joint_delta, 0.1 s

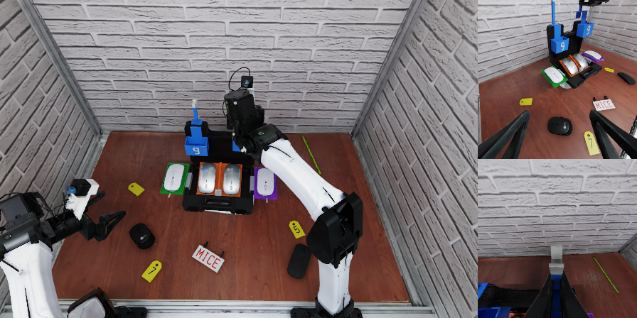R joints 35 110 113 -26 35 14, 513 -72 350, 94 -5 -34, -5 -100 0, 10. L joints 37 51 49 -56 63 56, 239 292 245, 71 -58 -40, -63 -78 0, 91. Camera -119 -43 881, 63 -1 -77, 0 -100 2

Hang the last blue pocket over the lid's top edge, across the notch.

R500506481522501495490 L500500500500500500501
